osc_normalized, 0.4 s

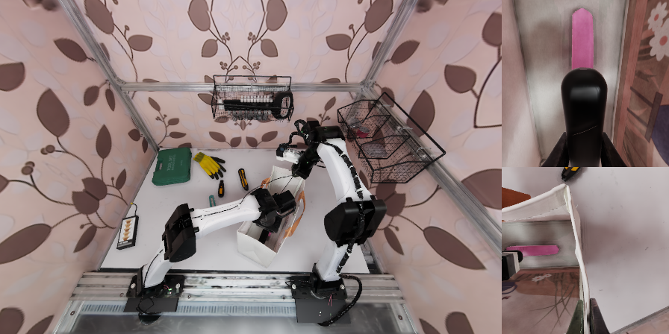R 371 -234 229, 14 21 -97, 87 -49 2, 4. L 206 -123 90, 8 -11 -99, -44 -90 6, 28. Camera -53 -56 798, 63 1 -78, 1 -100 0

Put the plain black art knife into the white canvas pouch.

[0.004, 0.003, 0.000, -0.003, 0.001, -0.005, 1.00, -0.037, 0.048, -0.270, 0.051, 0.111, -0.021, 1.00]
